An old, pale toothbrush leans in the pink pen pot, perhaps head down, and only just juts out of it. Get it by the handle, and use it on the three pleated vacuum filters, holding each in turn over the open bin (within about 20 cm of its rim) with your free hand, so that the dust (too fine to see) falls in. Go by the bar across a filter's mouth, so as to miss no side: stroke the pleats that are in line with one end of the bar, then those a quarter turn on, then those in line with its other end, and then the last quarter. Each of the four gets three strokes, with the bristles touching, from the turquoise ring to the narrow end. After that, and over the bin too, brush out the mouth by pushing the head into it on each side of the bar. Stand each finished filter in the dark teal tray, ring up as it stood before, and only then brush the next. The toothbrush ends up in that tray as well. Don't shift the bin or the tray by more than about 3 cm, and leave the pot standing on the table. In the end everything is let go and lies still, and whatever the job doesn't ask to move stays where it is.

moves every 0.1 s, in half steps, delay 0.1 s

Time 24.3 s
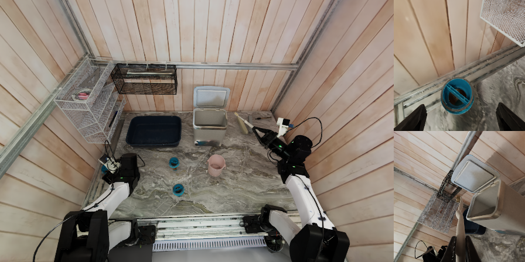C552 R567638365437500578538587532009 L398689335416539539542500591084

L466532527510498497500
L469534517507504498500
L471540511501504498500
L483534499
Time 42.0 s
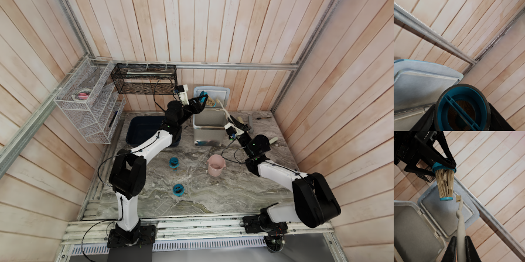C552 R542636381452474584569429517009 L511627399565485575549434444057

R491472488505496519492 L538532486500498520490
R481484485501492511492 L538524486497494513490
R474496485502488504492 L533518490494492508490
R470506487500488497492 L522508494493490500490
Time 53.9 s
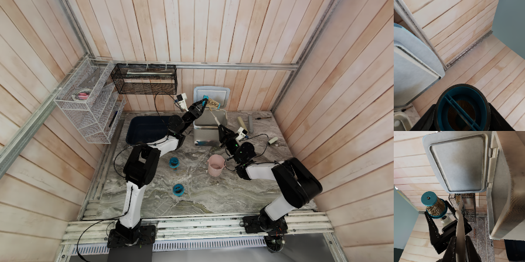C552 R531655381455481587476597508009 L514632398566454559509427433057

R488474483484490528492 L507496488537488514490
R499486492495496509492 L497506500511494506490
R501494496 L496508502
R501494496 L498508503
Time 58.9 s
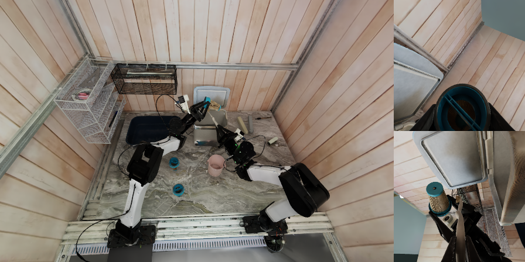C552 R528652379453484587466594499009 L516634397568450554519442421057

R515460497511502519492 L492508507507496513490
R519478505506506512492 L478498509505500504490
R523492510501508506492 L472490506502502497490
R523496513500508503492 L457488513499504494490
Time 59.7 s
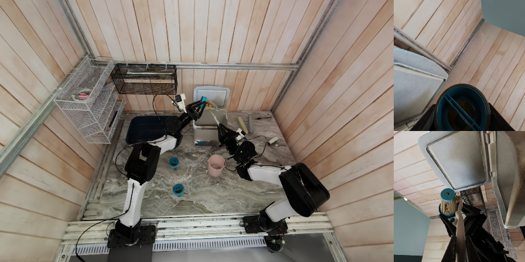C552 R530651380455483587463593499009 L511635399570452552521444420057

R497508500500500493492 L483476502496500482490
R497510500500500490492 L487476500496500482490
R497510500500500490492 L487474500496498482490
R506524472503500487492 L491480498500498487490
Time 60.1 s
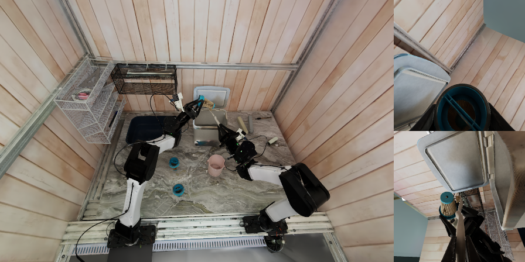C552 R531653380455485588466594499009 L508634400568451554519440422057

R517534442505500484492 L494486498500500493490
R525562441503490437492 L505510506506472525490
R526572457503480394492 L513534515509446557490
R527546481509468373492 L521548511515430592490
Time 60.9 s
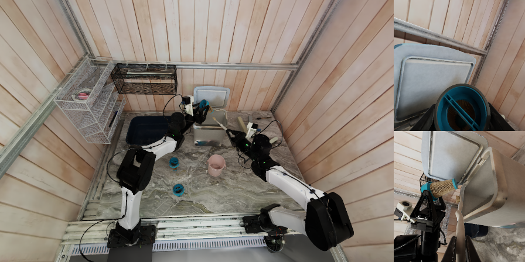C552 R542655375444516581541591510009 L513642400563482575571474434057

R522522491517424392492 L503528490520470631490
R523514493521416403492 L506542489515484635490
R524510488523408411492 L507552488512492638490
R527492485532400429492 L503542482511504637490
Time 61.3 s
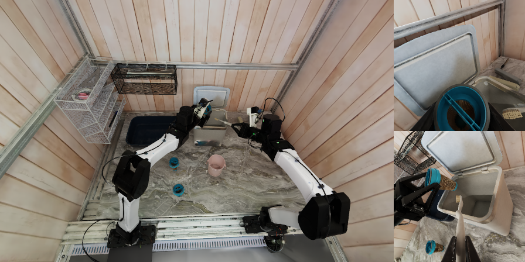C552 R548649379436538567574555539009 L515647398556513582577529443057

R527476485539392442492 L500538480511512637490
R527464488550392461492 L499544482506520633490
R526454489557392478492 L501558483501524634490
R533448500566402496492 L507554488499522613490
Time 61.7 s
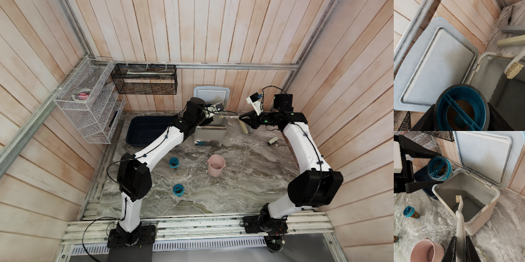C552 R555641385427548549564521574009 L517643395546534582547569445057

R536438512575412510492 L512540491499520590490
R536452528568438517492 L509510502502510544490
R535464537557460521492 L506478515508500503490
R483472519531482516492 L499480514505496491490
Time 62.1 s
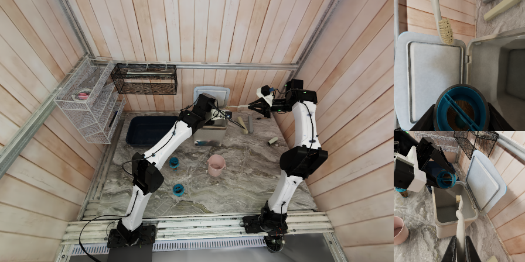C552 R565630394413537534527476593009 L520644395537550578505583445057

R437466510517498511492 L502482514506494489490
R403474479501500508492 L504482511506496489490
R396460458500500507492 L503482512506496489490
R441470462497500508492 L504484511506496489490
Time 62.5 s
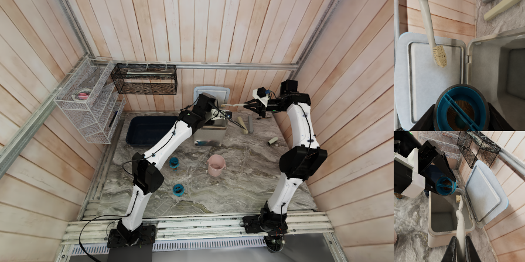C552 R556629394411532532522469592009 L520644395537550578505583445057

R481498475487500507492 L504484511505494491490
R504518495482502507492 L503488510503496492490
R506528502481500505492 L502492507502496494490
R502526501481500505492 L502492507
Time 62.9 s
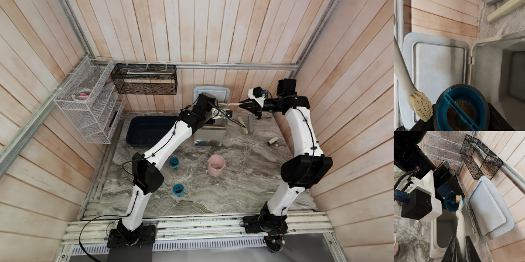C552 R550624389410529533522466591009 L520643395537548579508584446057

R500522500482500504492 L501494506
R500522500484500505492 L501498506
R502522501484500505492 L500504503
R502520501484500505492 L500510503
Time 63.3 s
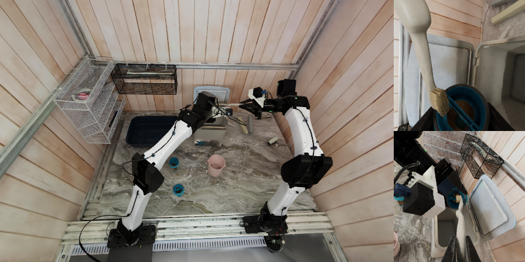C552 R550624389410530532522467592009 L521641396538546581510584447057

R500518503486498505492 L500510500
R499512502490498503492 L500508500
hold
R498490496
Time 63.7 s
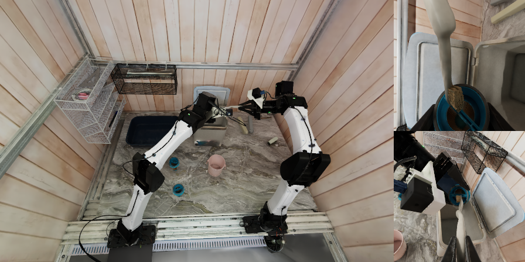C552 R551628390410531531523474594009 L521642396537546580510584447057

R498484496506498502492
R498486496506498502492
R500488497
R501490498
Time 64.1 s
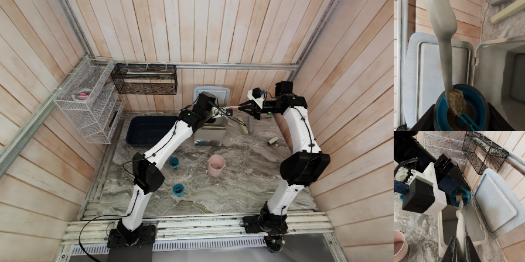C552 R550628389409531529522476594009 L521642396537546581510584447057

R500490500
R500492500
R500494500
R501496498
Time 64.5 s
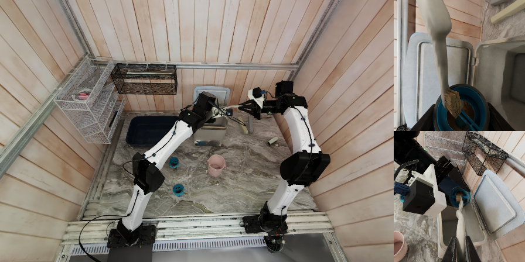C552 R550628389409530529522475594009 L521642396537546581510584447057

R501496498
R500496497
R500496497
hold
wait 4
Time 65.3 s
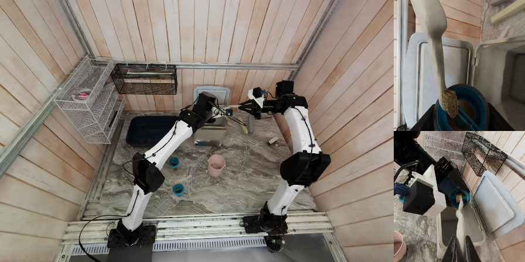C552 R550627389409530530522474594009 L521642396537546580510584447057

hold
hold
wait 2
R500502500497502500492 L502494501502500497490
R500500500493502502492 L505488504503498492490
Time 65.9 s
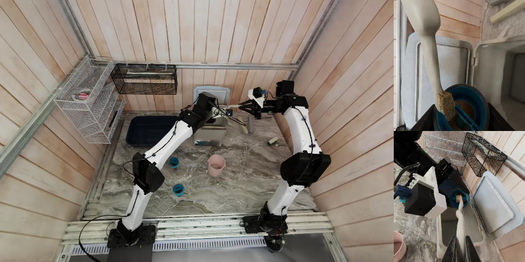C552 R550627389409530530522474594009 L521642396537547580510584447057

R498498499499500502492 L517478498507498490490
R498498496502496501492 L530464490513498490490
R498502499506498499492 L536458490514498488490
R502504501506498495492 L544456486515502487490
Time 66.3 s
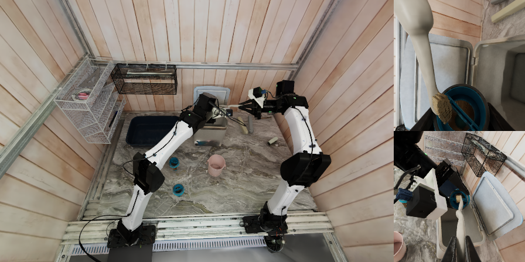C552 R550626389409530530522473594009 L522642396536546581510585448057

R502504501506498495492 L544454486515502487490
R502506501506498495492 L539452489517502485490
R500504500 L529460489513500487490
R498502499500498500492 L523470490509502489490
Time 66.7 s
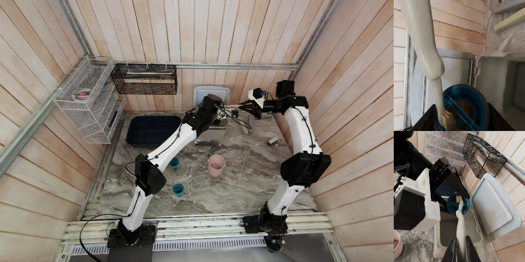C552 R550626389409529530521469593009 L527640394538541583511587452057

R500504500497502500492 L501482498500500493490
R500504503494502501492 L481496508494500495490
R500504503494502501492 L488490506498500493490
R500504503494502501492 L498484499500502493490
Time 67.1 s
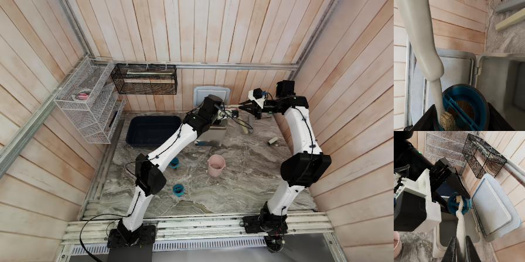C552 R550626389409529530520468593009 L527640394538541583512587452057

R502504501494502501492 L504480498500502493490
R502504501 L506480495500502493490
R500504503 L506480495500502493490
R500504503 L506480495503502492490
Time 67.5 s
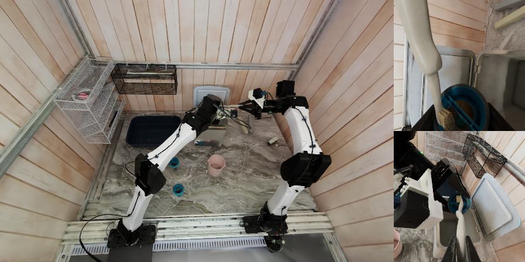C552 R550626389409529530521469593009 L526641395537542583512587451057

R499504502 L505478496503502492490
R500504503 L505478496503502492490
R502504501 L505478496503502492490
R502504501 L504478498503502492490
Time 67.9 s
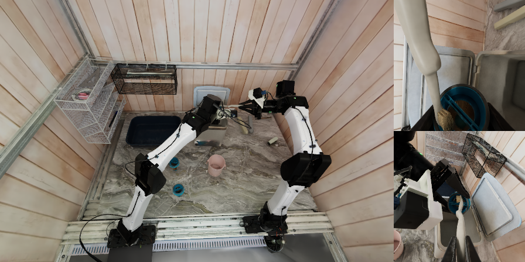C552 R550626389409529530521470593009 L526641395537542583512586451057

L504478498502502494490
L501480498
L501482498
L498492499
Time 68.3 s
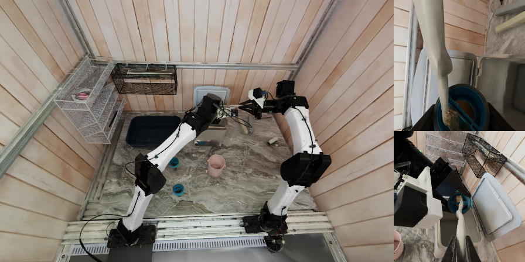C552 R550626389409530530521470593009 L527639395540540583514586451057

hold
hold
hold
hold
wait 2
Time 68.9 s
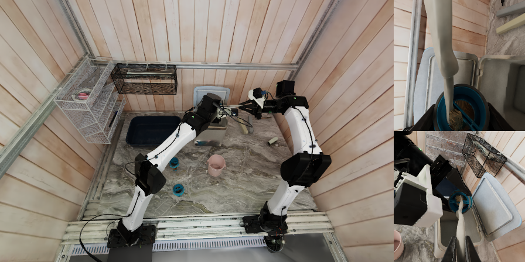C552 R550626389409530530521471593009 L527638395540540583514586452057

hold
R498500499496500502492 L475514506495494506490
R498496496494500505492 L453528512490488513490
R500500500489504504492 L449536514486494512490
R504504505486508502492 L448538515483500509490
R504504505487508500492 L453530515487504507490
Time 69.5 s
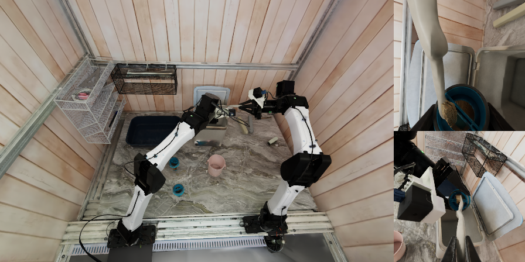C552 R550626389409530530522473594009 L522641396536545582512585448057

R504504505490506500492 L463524512489504504490
R502502501494504501492 L479514504494506505490
L489510501496504505490
R504504505500504497492 L498500503500506500490
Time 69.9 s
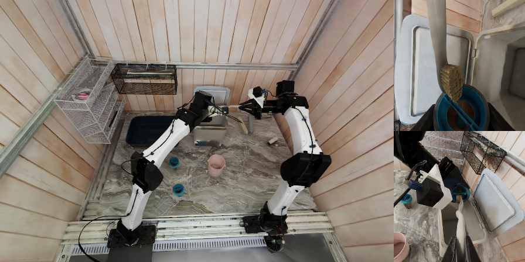C552 R551627389410531531525477594009 L516643399535549580513582445057

R507510508500506493492 L498490509504508495490
R508512509503506490492 L497484513505506494490
R508512509505506491492 L496480515509506492490
R505506506505502494492 L514478505509504495490
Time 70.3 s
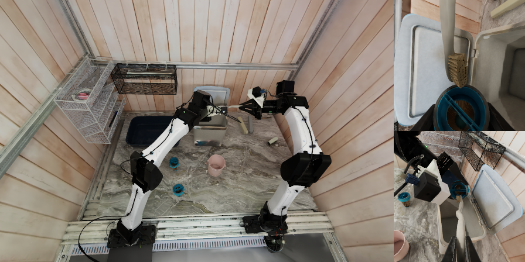C552 R552628390412534533526478594009 L515644399537549579513582444057

R502500501507498498492 L528478494511502496490
R498496499510496497492 L533480487510502497490
R498494499511494499492 L534478488511500496490
R498494499511494499492 L534476488512498494490
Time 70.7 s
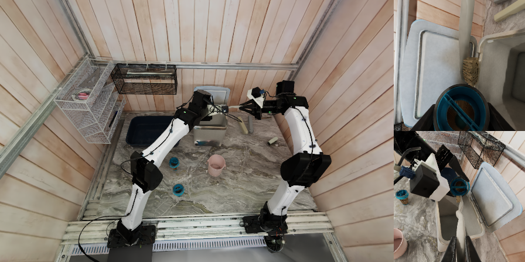C552 R552629391412535534526476593009 L517642400538546580514583446057

R497492498510494500492 L529474492512496494490
R498496499511496499492 L525474494512498494490
R502498501511498496492 L524474495512498491490
R500496500511496499492 L524472495512498491490
